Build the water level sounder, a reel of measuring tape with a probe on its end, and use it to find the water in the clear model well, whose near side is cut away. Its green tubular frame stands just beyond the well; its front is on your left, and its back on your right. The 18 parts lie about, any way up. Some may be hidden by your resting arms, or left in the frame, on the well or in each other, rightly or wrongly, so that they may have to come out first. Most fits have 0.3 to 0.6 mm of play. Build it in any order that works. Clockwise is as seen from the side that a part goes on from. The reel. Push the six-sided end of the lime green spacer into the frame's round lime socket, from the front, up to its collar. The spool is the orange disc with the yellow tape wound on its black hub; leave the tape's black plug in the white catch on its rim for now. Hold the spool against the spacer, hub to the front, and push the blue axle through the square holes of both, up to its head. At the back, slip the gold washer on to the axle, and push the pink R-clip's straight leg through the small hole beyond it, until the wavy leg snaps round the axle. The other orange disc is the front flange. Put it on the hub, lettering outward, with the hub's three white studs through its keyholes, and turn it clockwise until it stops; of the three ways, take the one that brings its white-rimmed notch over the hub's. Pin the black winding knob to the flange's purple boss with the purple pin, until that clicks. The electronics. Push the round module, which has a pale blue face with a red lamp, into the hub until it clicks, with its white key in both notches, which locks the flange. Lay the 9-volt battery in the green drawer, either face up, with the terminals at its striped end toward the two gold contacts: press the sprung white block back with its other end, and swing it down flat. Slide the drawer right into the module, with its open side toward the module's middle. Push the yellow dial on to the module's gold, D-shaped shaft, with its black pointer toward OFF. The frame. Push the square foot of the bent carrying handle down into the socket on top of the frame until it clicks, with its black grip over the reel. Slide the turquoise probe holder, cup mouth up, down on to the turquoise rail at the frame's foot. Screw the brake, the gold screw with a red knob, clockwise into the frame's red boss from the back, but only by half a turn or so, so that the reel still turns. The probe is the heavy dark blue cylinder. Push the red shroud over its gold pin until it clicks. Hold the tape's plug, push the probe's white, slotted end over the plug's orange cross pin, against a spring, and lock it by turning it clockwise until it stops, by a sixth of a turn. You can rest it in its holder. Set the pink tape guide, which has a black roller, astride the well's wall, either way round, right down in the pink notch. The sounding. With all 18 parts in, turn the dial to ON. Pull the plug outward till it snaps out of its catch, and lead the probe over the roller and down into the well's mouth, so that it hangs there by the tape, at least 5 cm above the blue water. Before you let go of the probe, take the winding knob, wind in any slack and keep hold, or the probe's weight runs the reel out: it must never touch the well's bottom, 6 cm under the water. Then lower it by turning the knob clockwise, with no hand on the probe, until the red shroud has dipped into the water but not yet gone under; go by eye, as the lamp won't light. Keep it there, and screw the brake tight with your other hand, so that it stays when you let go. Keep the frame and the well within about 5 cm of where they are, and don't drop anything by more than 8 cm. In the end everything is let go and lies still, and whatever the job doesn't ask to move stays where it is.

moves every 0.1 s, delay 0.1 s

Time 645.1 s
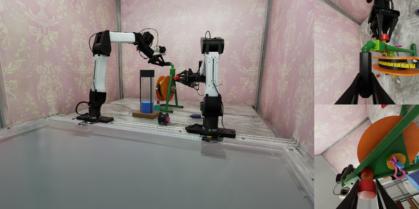C511 R530515553414504550476584452033 L511493566576559525465571439023

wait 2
R500502500503500500490
R500502500506499499490
R500502500509498499490
R501503500512497499490
R501503500514497499490
R502503500514497499490
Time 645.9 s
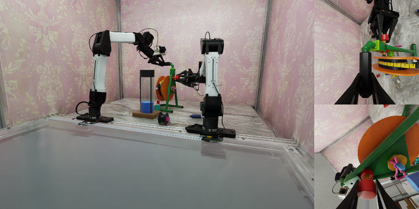C511 R530515554413502549477587456033 L511493566576559525465571439024

R500502500513498499490
R498502500511498498490 L500499499
R496502500510498498490 L501499498499500500490
R495502500510498497490 L501499498
